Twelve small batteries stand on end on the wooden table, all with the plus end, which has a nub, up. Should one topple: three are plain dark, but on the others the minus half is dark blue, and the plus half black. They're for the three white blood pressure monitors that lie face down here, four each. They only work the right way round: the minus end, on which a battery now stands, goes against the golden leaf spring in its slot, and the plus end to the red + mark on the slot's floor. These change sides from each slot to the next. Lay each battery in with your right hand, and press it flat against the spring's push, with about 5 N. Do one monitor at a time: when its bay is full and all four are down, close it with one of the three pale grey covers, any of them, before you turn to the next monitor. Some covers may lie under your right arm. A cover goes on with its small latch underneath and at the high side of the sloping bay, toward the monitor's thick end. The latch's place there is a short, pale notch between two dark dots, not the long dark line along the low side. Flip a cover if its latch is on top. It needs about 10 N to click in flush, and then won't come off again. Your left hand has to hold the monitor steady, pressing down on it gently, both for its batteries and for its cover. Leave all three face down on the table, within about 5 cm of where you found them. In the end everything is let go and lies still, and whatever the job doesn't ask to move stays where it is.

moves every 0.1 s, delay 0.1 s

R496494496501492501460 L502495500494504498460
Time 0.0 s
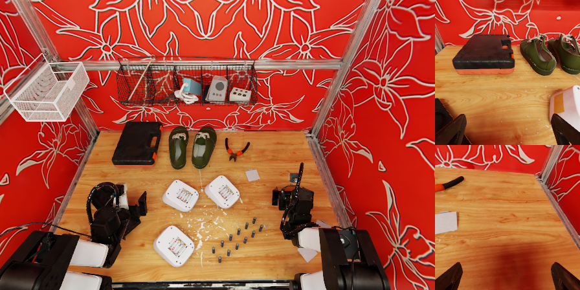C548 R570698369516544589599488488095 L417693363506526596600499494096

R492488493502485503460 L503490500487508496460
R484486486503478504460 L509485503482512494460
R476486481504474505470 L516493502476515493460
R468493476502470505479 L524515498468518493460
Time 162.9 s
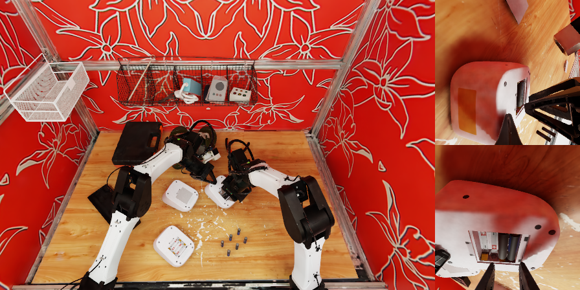C548 R506708366461592511571537440025 L497703379567571477554433449000

R506482487525480503500 L492523500498499507500
R505485487525479503500 L493522500499499507500
R505485488525479503500 L493522500499499507500
R504485488526479504500 L493522500499499507500
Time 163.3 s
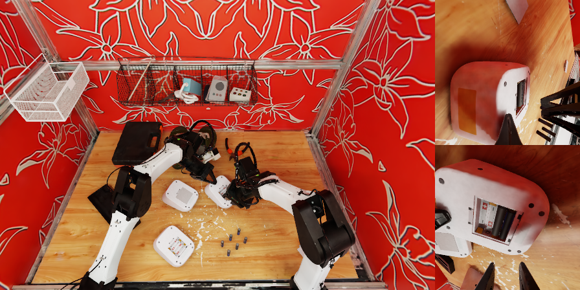C548 R509706360457588520578547459025 L497703379567571477554433449000

R505485488526479504500 L492522500498499507500
R505485488526479505500 L492522500498499507500
R503484489526479505500 L492522500499499507500
R504485489526479505500 L493522500499499507500
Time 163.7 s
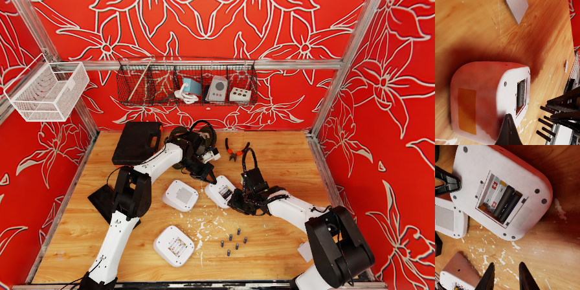C548 R511704354451582530583554487025 L497703379567571477554433449000

R504485488526479505500 L493522500499499507500
R504485487526478506500 L493522500499499507500
R503485486526478506500 L492523500498499507500
R503485485526478506500 L492523500498499507500
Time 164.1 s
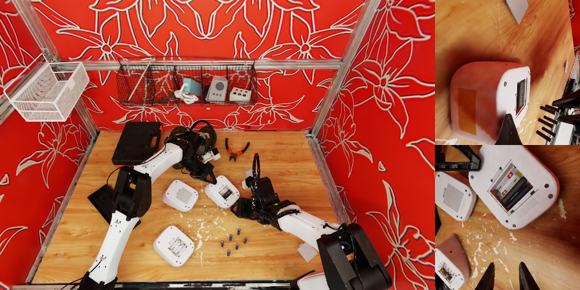C548 R514703349443574536582556513025 L497703379567571477554433449000

R502485484527477505500 L492522500499499507500
R502485483527477505500 L493522500499499507500
R502486482527477505500 L493522500499499507500
R502486481527477505500 L493523500498499507500
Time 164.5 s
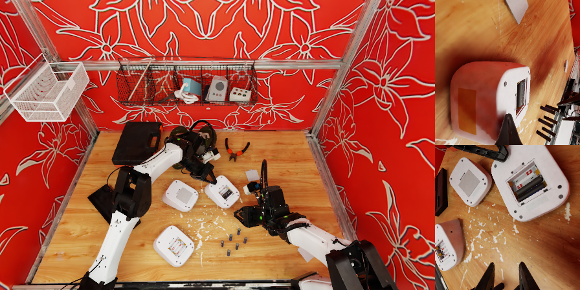C548 R516702344435565539575553538025 L497703379567571477554433449000

R502487480527477505500 L492523500498499507500
R502487479527476506500 L492522500499499507500
R502487478527476506500 L493522500499499507500
R501487477527476505500 L493522500499499507500
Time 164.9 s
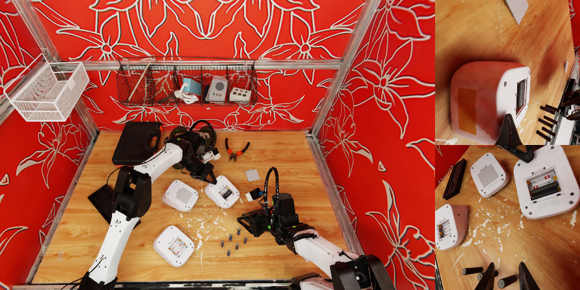C548 R518701339426555539565545561025 L497703379567571477554433449000

R501488475527476505500 L493522500499499507500
R501488474527476505500 L492523500498499507500
R502490472526476505500 L492523500498499507500
R502492470526475505500 L492522500498499507500
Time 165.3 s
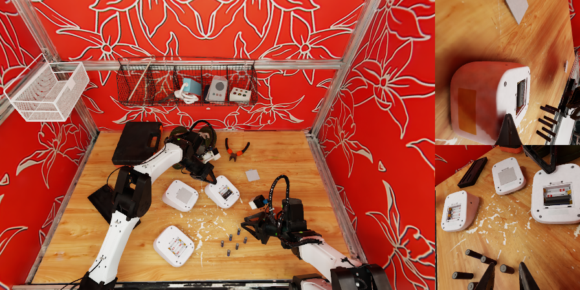C548 R521699335418545536552530580025 L497703379567571477554433449000

R502493468525475506500 L493522500499499507500
R501497467523475506500 L493522500499499507500
R500499468522475506500 L493522500499499507500
R498501475517481506500 L492522500499499507500
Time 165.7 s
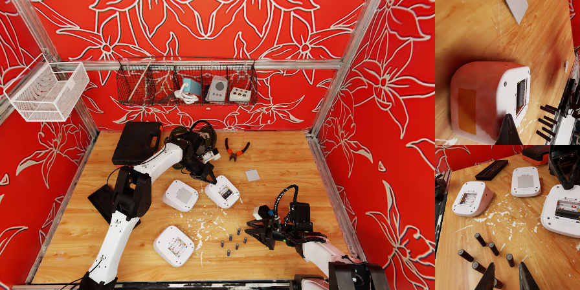C548 R523699329412538527534512593025 L497703379567571477554433449000

R497499483513487506500 L492522500499499507500
R496499487509493506500 L492522500498499507500
R497500490505496506500 L492523500498499507500
R498500491503497506500 L493522500499499507500
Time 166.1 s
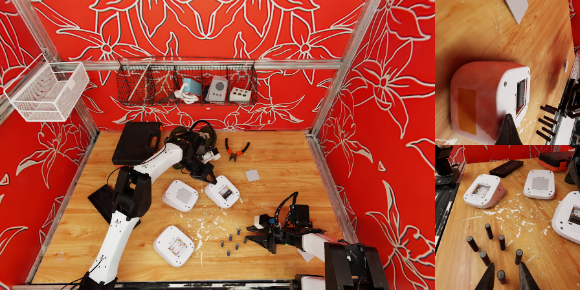C548 R523701326409535521523502597025 L497703379567571477554433449000

R498502491501498506500 L493522500499500507500
R498502491501498506500 L493522500499499507500
R498501491501498506500 L493522501499499507500
R498499492501498506500 L493522500499499507500
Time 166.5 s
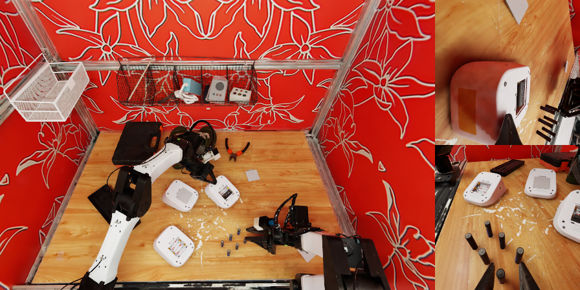C548 R522703326409535520522501598025 L497703379567571477554433449000

R498496492501499506500 L492522500499499507500
R498495491501499506500 L492522500499499507500
R498495491500499506500 L492522500499499507500
R498494491500499506500 L492522500498499507500
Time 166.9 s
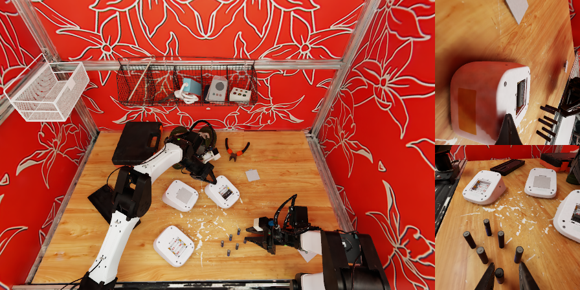C548 R522704326408534520521500598025 L497703379567571477554433449000

R498494493500499505500 L492523500498499507500
R499495495500499504500 L493522500498499507500
R499496498 L493522500499499507500
R500499498 L493522500499499507500
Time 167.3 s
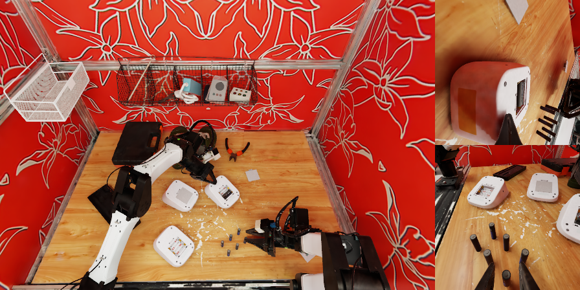C548 R522703324407530520521501598025 L497703379567571477554433449000

L493522500499499507500
L492522500499499507500
L492523500499499507500
L492522500498499507500
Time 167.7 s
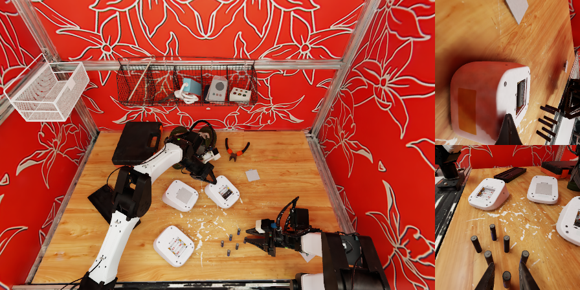C548 R522702324406529519520500598025 L497703379567571477554433449000

R500507500 L492523500498499507500
R500512500 L492523500498499507500
R500515500 L493522500499500507500
R500513502 L493522500499499507500
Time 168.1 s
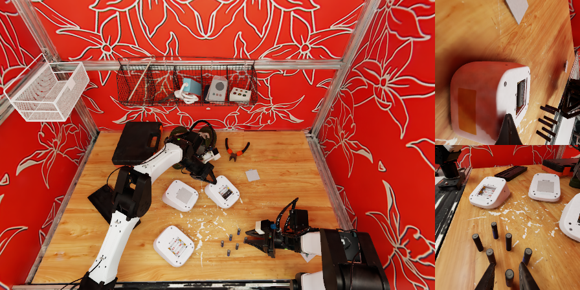C548 R522705323406529518520503598025 L497703379567571477554433449000

R500510504503500499500 L493522500499499507500
R500510504503500499500 L493522501499499507500
R500509503 L492522500499499507500
R500509503 L492522500499499507500
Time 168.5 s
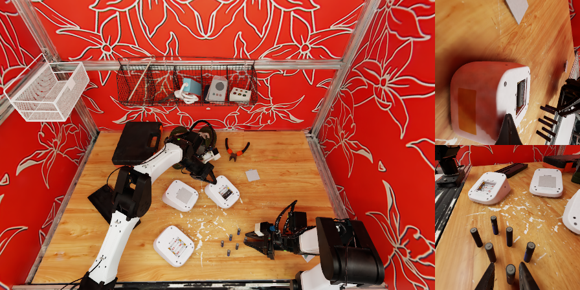C548 R522708323406529518520503598025 L497703379567571477554433449000

R500508503 L493522500499499507500
R500506503 L492522500498499507500
R500504503 L492523500498499507500
R500502502 L492522500499499507500
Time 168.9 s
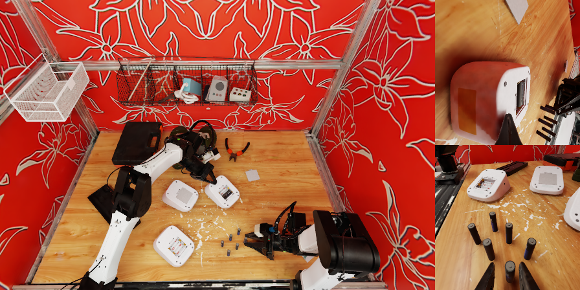C548 R522710323406529519520502598025 L497703379567571477554433449000

R500502501 L493522500499499507500
R500502501 L493522500499499507500
R500502501 L493522500499500507500
R500502501 L492523500498499507500
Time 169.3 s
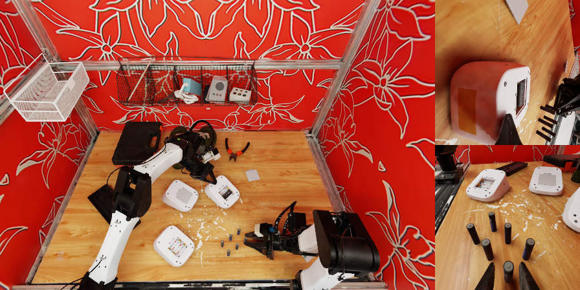C548 R522710324406529519520501598025 L497703379567571477554433449000

L492522500499499507500
L493522500499499507500
L493522500499499507500
L493522500499499507500
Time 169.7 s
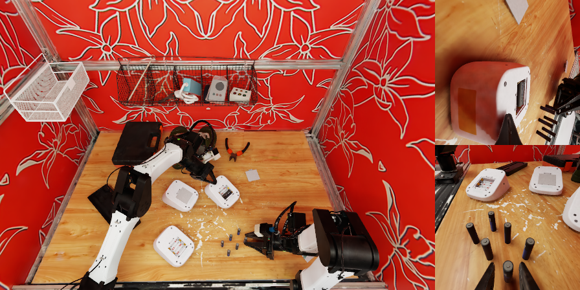C548 R522710324406529519520501598025 L497703379567571477554433449000

R501501501500501499475 L492523500498499507500
R501501501500501499475 L492522500498499507500
R500501500500501499490 L492522500499499507500
R500501500499500499491 L493522500499499507500
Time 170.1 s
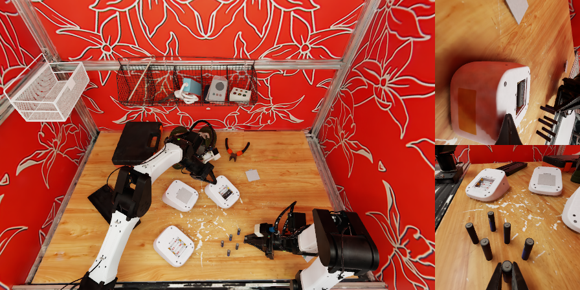C548 R522710324406529519520500598009 L497703379567571477554433449000

R500501500499500499491 L493522500499500507500
R501501500499501499491 L493523500499499507500
R501491501 L492522500499499507500
R500481501 L493522501499499507500
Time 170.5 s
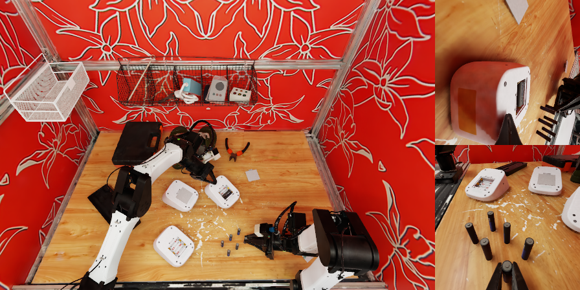C548 R522710324407530520521500598009 L497703379567571477554433449000

R500474501504498493491 L492523500498499507500
R499474502506495487491 L492522500498499507500
R498476503506493482491 L493522500499500507500
R496480501505492479491 L493522500499500507500
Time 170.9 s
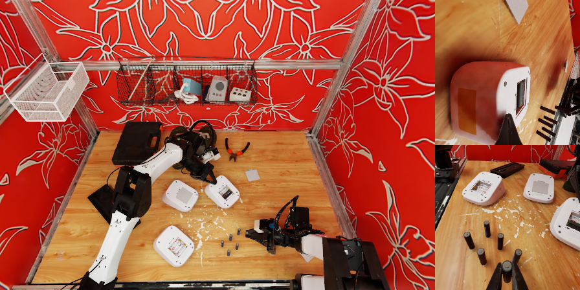C548 R522701327409535522520490598009 L497703379567571477554433449000

R494485505504492477491 L493522500499499507500
R494488510505492476491 L493522500499499507500
R493492517507493475491 L493522501499499507500
R494495521509494475491 L492522500499499507500
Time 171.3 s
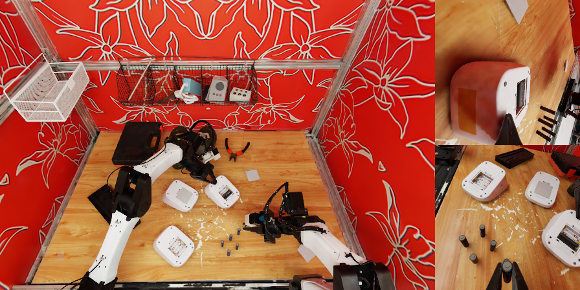C548 R519694330417552518508479597009 L497703379567571477554433449000

R493499525509494475491 L492522500499499507500
R494501528510494475491 L493522500499499507500
R494502531512493475491 L492522500499499507500
R494501531513493475491 L492523500498499507500
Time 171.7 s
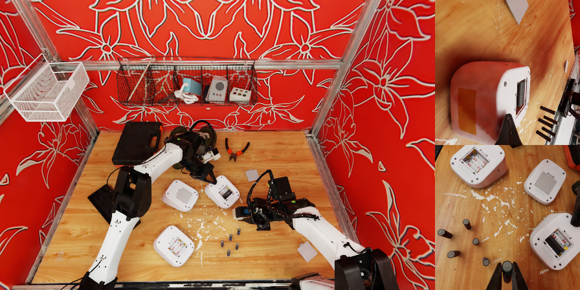C548 R516693337430569517494471595009 L497703379567571477554433449000

R493502532514492475491 L492523500498499507500
R493502532514492475491 L493522500499499507500
R493502533514492475491 L493522500499500507500
R494502533514492475491 L493522500499500507500
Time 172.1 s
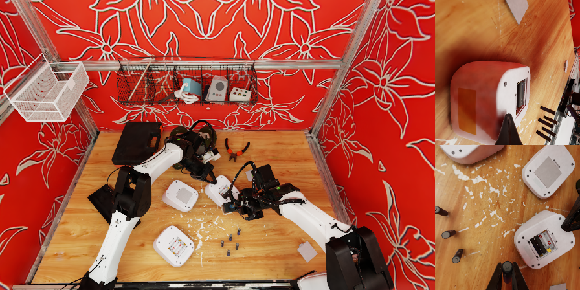C548 R512694346446582521479463591009 L497703379567571477554433449000

R494502534514492475491 L493522500499499507500
R494503534514491475491 L493522501499499507500
R493504533514491475491 L492522501499499507500
R493504533515491475491 L492522501499499507500
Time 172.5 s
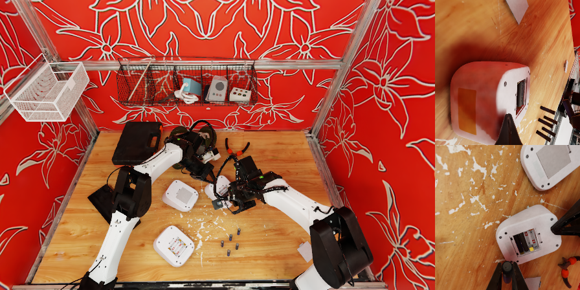C548 R509695356464589527463460584009 L497703379567571477554433449000

R493506532515491474491 L493522500499499507500
R493507532515491474491 L493522500499499507500
R495511528514491474491 L493522500499499507500
R497513523514491475491 L492522500499499507500
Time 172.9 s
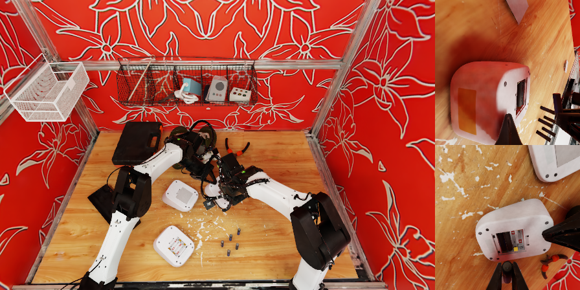C548 R506699364484592536446461575009 L497703379567571477554433449000

R499509516511493482491 L492523500499499507500
R498507515509495489491 L492522500498499507500
R496504515507497495491 L493523499498500507500
R494506513506498497491 L492522500498499507500
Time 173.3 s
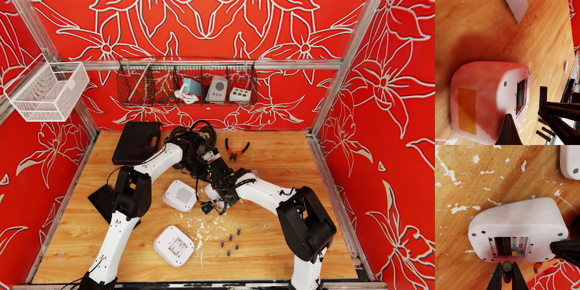C548 R506703367497591541436466569009 L497703379567571477554433449000

R493507510504498498491 L493522500499499507500
R493507508503498498491 L493522500499500507500
R493508507503497499491 L493522500499500507500
R492508507502497499491 L493522501499499507500
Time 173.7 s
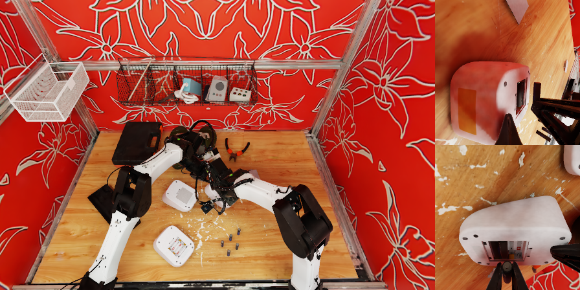C548 R505705369498590543436466569009 L497703379567571477554433449000

R493507506502497499491 L493522501499499507500
R494507504502498499491 L493522501499499507500
R494506504502498499491 L493522500499499507500
R494505504502498499491 L493522500499499507500
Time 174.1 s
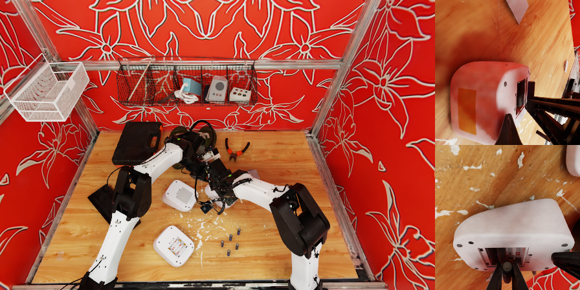C548 R505707370498590544436465568009 L497703379567571477554433449000

R495506503501498498491 L493522500499499507500
R496505502501497498491 L492522500499499507500
R496503502501497498491 L492522500499499507500
R495502502502498499491 L492522500499499507500
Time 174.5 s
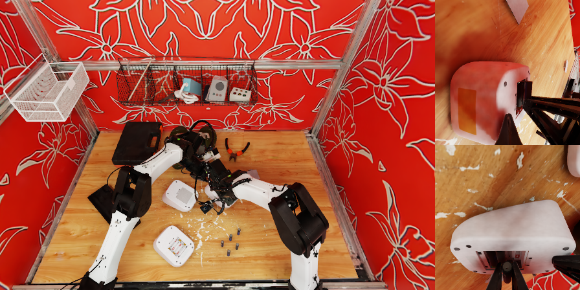C548 R505708370498590544436465568009 L497703379567571477554433449000

R495502502502498499491 L492523500498500507500
R496502502 L492523500498499507500
R498502502 L493522500499500507500
L493522500499500506500
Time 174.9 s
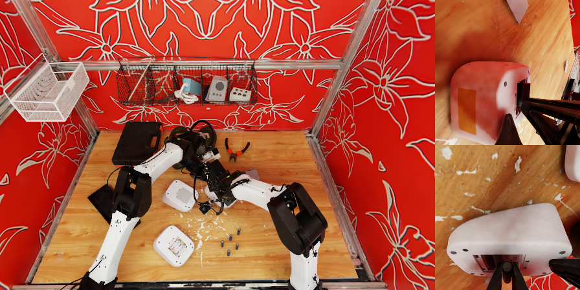C548 R503708371497589545435465567009 L497703379567571477554433450000

L493522500499499506500
L493522500499499506500
L493522500499500507500
R500501500 L492522500499499507500
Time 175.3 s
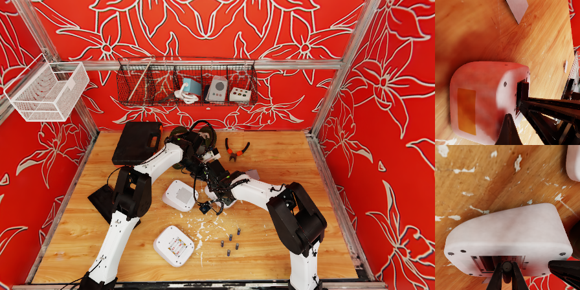C548 R503708371498589545434465566009 L497703379567570477554432450000

R500502500 L492522500499499507500
R500502500499500500514 L493522501499499507500
R500502500499500499512 L492522500499499507500
R500501499499500499510 L492522500499499507500
L492522500499499507500
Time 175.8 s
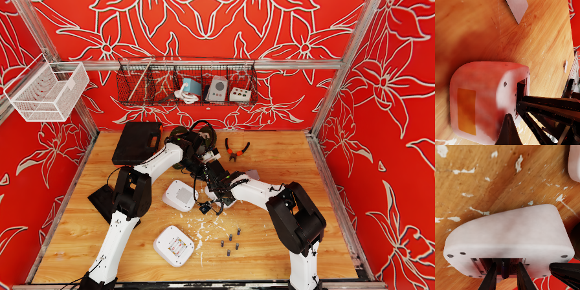C548 R503709371498589545434465567020 L497704379567570477554432450000

L492522500499499507500
L492523500499499507500
R506492502500499503500 L492522500499499507500
R512486505500498505500 L492522500499499507500
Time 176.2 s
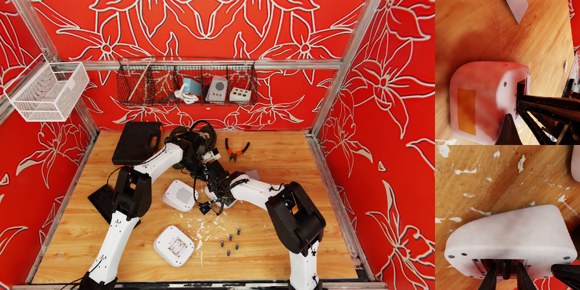C548 R504709371498589545434465567020 L497704379567570477554432450000

R515485507499498507500 L492522500499499507500
R516484507499498507500 L492522500499499507500
R513486505499498507500 L492522500499499507500
R507490500498497506500 L492522500499499507500
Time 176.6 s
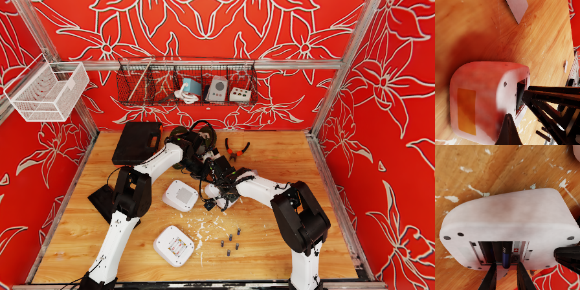C548 R508707374496590544434464566020 L497704379567570477554432450000

R502495499498497505487 L492523500499499507500
R500498498498498503487 L492522500499499507500
R499498499499499503493 L492522500499499507500
R500500500499499502500 L492522500499499507500
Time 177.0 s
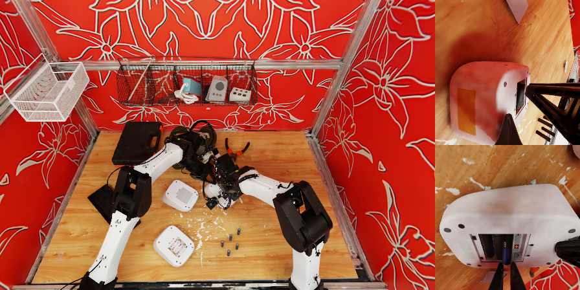C548 R508707374493590543434464566006 L497704379567570477554432450000

R499502501 L492522500499499507500
R499502501 L492522500499499507500
R499502501 L492522500499499507500
R499502501 L492522500499499507500
